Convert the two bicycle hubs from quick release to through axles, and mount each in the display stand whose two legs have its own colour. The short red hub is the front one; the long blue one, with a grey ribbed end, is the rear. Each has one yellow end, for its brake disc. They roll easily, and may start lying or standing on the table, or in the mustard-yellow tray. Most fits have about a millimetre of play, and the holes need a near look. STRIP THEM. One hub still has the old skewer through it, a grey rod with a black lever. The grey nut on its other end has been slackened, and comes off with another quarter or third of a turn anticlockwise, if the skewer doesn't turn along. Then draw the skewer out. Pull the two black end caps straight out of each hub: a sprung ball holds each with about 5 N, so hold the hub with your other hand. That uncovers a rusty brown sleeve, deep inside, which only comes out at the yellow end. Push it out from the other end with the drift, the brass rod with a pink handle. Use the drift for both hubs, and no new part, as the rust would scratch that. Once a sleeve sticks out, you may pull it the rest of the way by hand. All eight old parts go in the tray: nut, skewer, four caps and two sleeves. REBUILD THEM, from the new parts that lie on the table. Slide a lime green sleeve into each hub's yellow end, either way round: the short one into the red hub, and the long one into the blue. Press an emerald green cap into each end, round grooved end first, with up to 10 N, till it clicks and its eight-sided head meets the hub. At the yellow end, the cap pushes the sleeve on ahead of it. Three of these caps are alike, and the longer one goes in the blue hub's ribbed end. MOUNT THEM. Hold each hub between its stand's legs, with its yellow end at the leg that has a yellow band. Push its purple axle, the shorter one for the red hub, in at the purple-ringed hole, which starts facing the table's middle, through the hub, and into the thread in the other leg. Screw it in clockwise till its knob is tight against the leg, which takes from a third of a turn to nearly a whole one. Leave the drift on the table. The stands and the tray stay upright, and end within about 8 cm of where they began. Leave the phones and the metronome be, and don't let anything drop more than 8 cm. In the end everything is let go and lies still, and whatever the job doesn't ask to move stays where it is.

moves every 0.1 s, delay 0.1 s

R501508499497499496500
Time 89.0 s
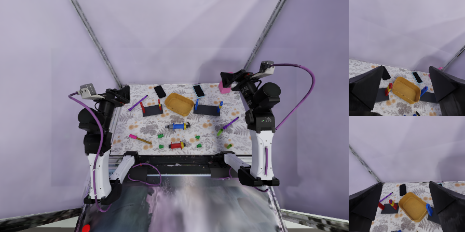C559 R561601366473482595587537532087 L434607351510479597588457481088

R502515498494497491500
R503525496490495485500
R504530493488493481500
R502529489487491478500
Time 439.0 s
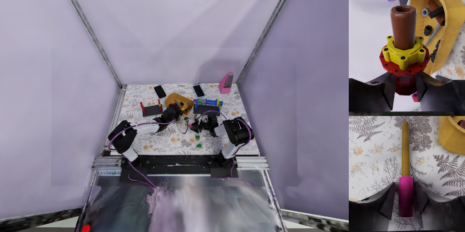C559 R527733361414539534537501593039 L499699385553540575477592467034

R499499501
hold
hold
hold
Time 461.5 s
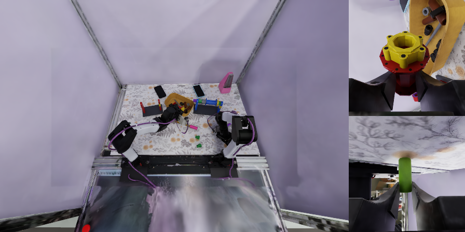C559 R595728318530582452584501554021 L499698386552540575478592467034

hold
R499492499
R499484499
R489478506504500506490
R480473514509500511490
R469473524514501517490
R461475527515501522490
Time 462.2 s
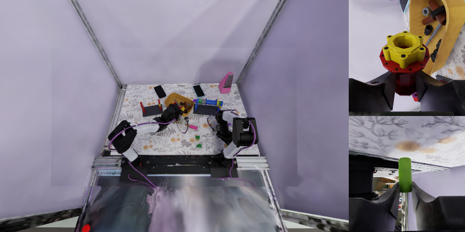C559 R593723319528585455584502554022 L499698386552540575478592467034

R456479525514501525490
R453481525514501527490
R452482526515501528490
R451481529516500528490
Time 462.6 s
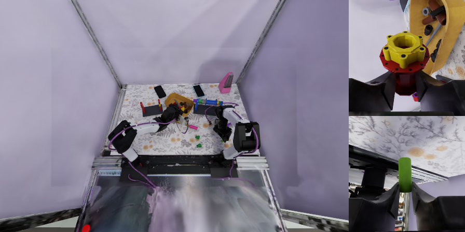C559 R583718326511594467583510554022 L499698386552540575478592467034

R451481531517500529490
R450481532518500529490
R449481534519500529490
R448481537520500529490
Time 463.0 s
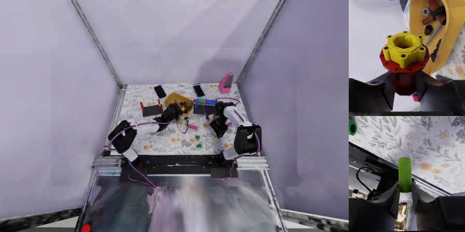C559 R572714332490597477581521555022 L499698386552540575478592467034

R447479540522499530490
R446478542523500531490
R446476543524500531490
R445474545524500531490
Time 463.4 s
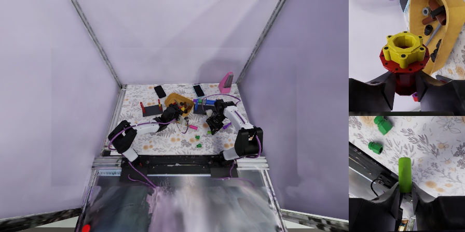C559 R561712338470595489575531558022 L499698386552540575478592467034

R444473546524501531490
R443471546524501532490
R442470546525500532490
R442469544524500533490
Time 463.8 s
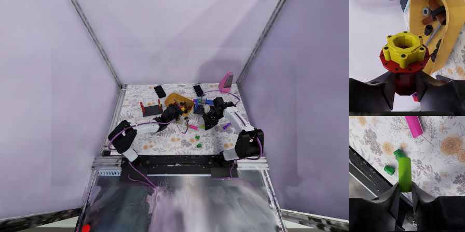C559 R548708349448585506568537563022 L499698386552540575478592467034

R455474533519499526490
R456474532518499526490
R455472533519499526490
R459473529517498523490
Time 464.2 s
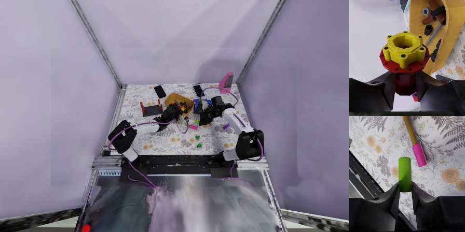C559 R539706355436575515563541566022 L499698386552540575478592467034

R460471528517498522490
R463470527517497521490
R465473525515497519490
R470475520513497517490
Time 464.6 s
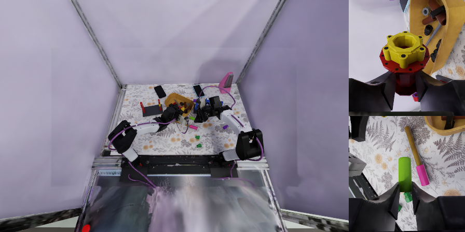C559 R531704360427564523559542569022 L499698386552540575478592467034

R473476519511497514490
R476481516509496511490
R478484514507496509490
R480484513507496508490
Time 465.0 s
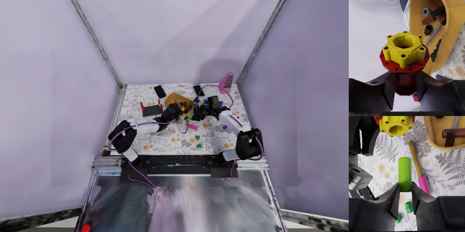C559 R526702364423559526557543570022 L499698386552540575478592467034

R481482514508496508490
R481479516509497508490
R480479518509497508490
R482478517509497507490
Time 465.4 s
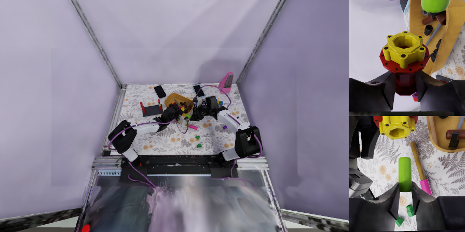C559 R524704364423559524556545570022 L499698386552540575478592467034

R485477517509497507490
R487475517510498507490
R488474517511498507490
R489475516510498507490
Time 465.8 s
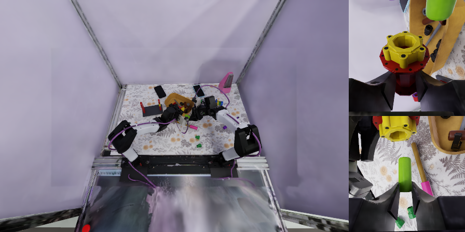C559 R522704364422559523555546570022 L499698386552540575478592467034

R489475516511498507490
R490477514510497506490
R491482510507497505490
R494489505504497504490
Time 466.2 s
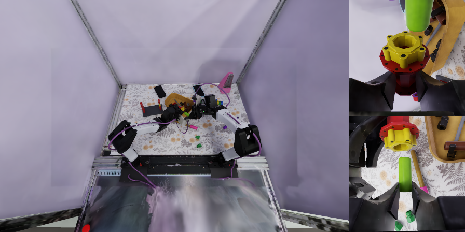C559 R521700368421555527554543573022 L499698386552540575478592467034

R496495501502498503490
hold
R500503498
R501505498
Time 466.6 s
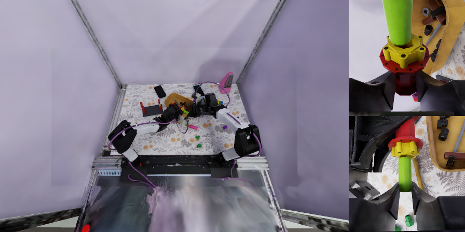C559 R519697369418550527551541576022 L499698386552540575478592467034

R502505497
R502505497
R502505498
R502505498
R502505498
R502505498
R502505498
R501504498
R501503498
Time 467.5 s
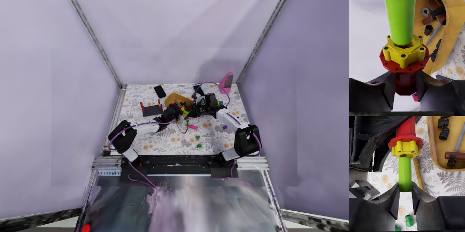C559 R519698369418551527550542575022 L499698386552540575478592467034

R500501499
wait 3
R499500502
R497500505500499500490
R495500507500498500490
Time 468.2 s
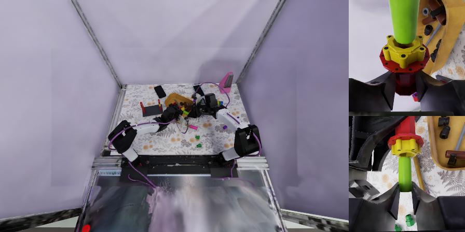C559 R519698368418551526551543575022 L499698386552540575478592467034

R494499508
R495493507503498501490
R495486507505498501490
R495484507506498502490
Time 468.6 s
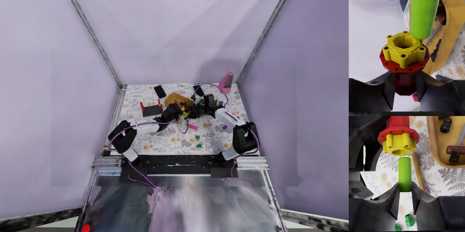C559 R519702368419553524551545573022 L499698386552540575478592467034

R495484507506498502490
R495484506506498502490
R495485506505498502490
R496489504504498501490
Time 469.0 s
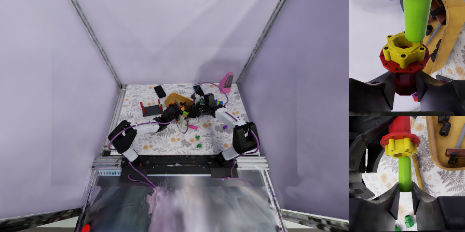C559 R519701369419553525551544574022 L499698386552540575478592467034

R498493502503498501490
R498495501
R498496501
R498497501
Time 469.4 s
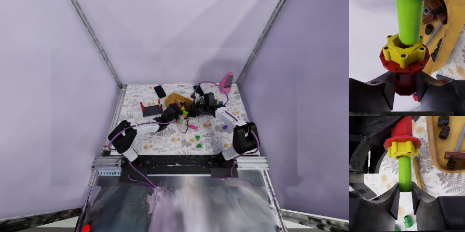C559 R519699370418552525550543575022 L499698386552540576478592467034

R498497501
R498497501
R498497501
R499497501
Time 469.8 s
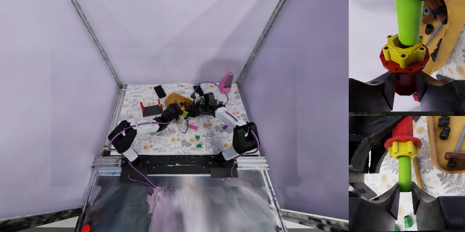C559 R518699370418552524550543575022 L499698386552540576478592467034

R499498501
R499498501 L501501499
R499498501
R499498501 L501501499
L501501499
L502501498
L502501498
L502501498
L502501499
L501500499
R501498502 L501501498
R502496504 L501501499
R501496504 L501500499
R501496504 L501501499
R502499503
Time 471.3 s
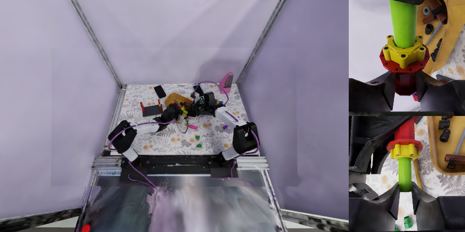C559 R518698370417551525549542576022 L499698386552540575478592467034

R503502501
R503503500 L498502500
R503503500 L498502500
R502503500 L498502500
R502503500 L498502500
R501503499 L498502500
R501503499 L498502500
R501503499 L498502500
R501502499 L498502500
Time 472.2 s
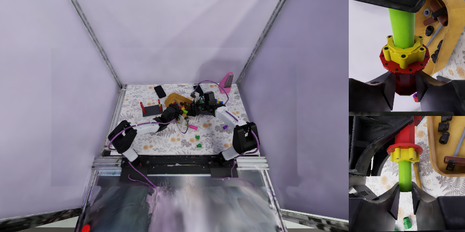C559 R518697371417550525548542577022 L500698386553539575478592467034

R501502499 L498501500
R501502499
hold
hold
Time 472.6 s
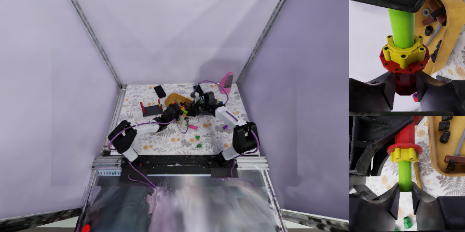C559 R518698371417551524548542577022 L500698386553540575478592467034

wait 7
R498501500
R495502500500501500490
R495502500
R493502502
R492502505
R489502506
R488500508
R488498509502502500490 L501496501
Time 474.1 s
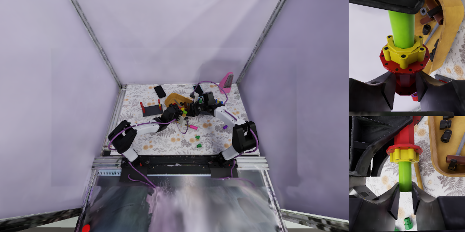C559 R517699371417551523548544576022 L499700385551542575476591465034

R487496510503502500490 L503495501502501497490
R486496511503502501490 L504494500502502497490
R486496511503502501490 L505495500502502497490
R487496510503502500490 L505495500502502497490
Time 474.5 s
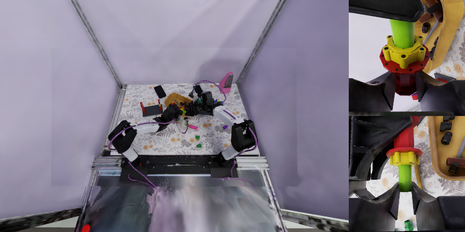C559 R515699372417551523548544576022 L498700386551542575476591465034

R487496510503502500490 L504495500501502498490
R489496508 L504496500
R491498507 L503497500
R493498505 L503498499
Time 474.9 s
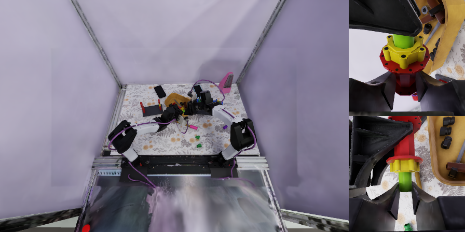C559 R513699373417550524548544576022 L499699386552541575477591466034

R493498505 L503498499
R494498505 L502498500
R494498505 L502498500
R494498505 L502498500
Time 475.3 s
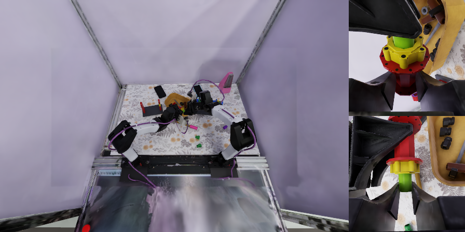C559 R512698374417550524549543576022 L499699386552541575477591466034

R496499504 L501498500
R498499502
hold
hold
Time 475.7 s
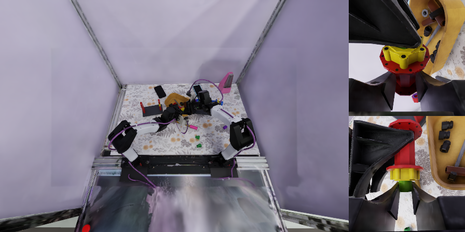C559 R511698375418550526550542576022 L500699386553540574478591466034

L498499501
L498499501
L498499501
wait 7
R501500500500500500516
R500500501500500500516
R500500501500500500515
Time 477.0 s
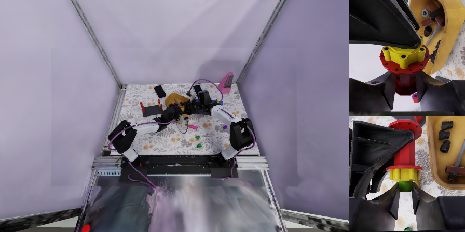C559 R511698375417550527550542576035 L499699385553541574477591466034

R500501499 L500497501
R510504493 L501495501
R520505487 L501495501
R532505481498499498513 L501495501
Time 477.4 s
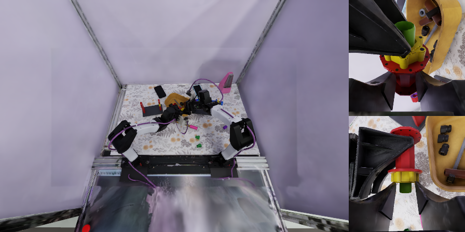C559 R511697376417549527549541577037 L499700385553542574476591465034

R544507475499498497513 L501495501
R535509475498497497509 L501495501
R535515473499494495500 L501495501
R536521472500492493500 L501495501
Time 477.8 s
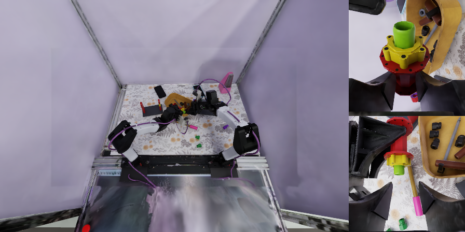C559 R521694374418548530550537578049 L499700385553542574476591465034

R545525470500491492500 L501495501
R536522473499493493500 L501496501
R530525466501490493500 L501497502
R525530459502488492500 L501497502
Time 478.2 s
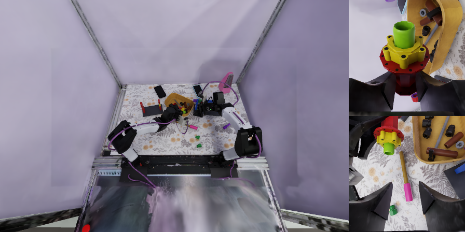C559 R533696372420552530549528582049 L499699385553542574477591466034

R529536453503487491500 L501498501
R525538451503488491500
R517540448504487492500
R509542445504487493500
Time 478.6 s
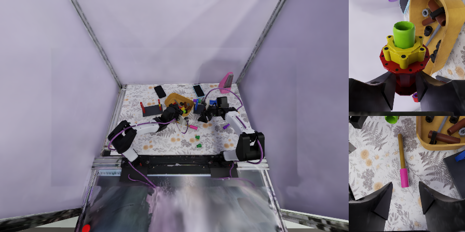C559 R540703363422556527544519588049 L500698386553540574478591466034

R506533456501490495500
R503532459502491495500 L500502500
R501531463502492495500
R500536459501493494500
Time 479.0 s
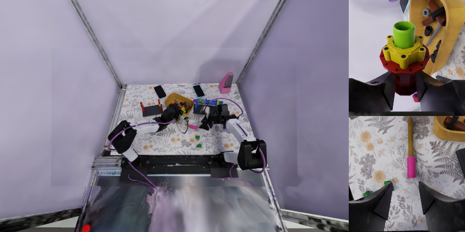C559 R541710353422558524536510593049 L500698386553540574478592466034

R500534463501494494500
R502527474500496495500
R504525478499497495500
R506524479499498495500
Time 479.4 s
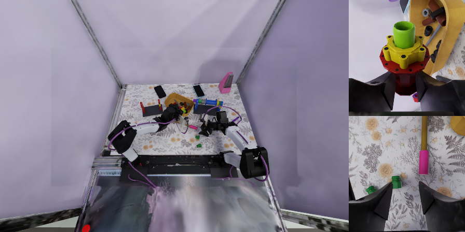C559 R540716345422559523531505595049 L500698386553540574478592466034

R506524477498498495500
R506523477498498495500
R505521479497498495500
R505522479497497495500
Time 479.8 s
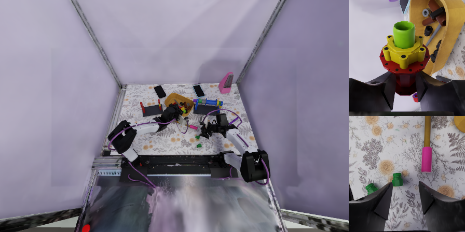C559 R541718343423559524530501595049 L500698386553540574478592466034

R506523479496498496500
R506523479496498496500
R506521480495498496500
R505519483495499496500
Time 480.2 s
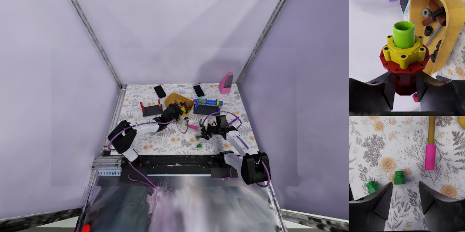C559 R541720341424560523528499596049 L500698386553540574478592466034

R505517485495499497500
R504517484494500497500
R504517484494500497500
R504517484494500497500
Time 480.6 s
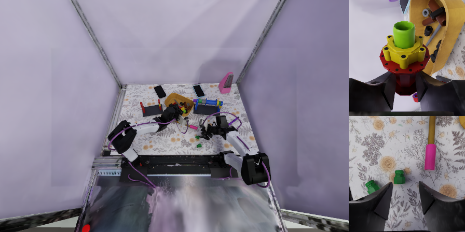C559 R542720340424561523527498596049 L500698386553540574478592466034

R504515486494500498500
R503510491496500498500
R501505494
R501503497
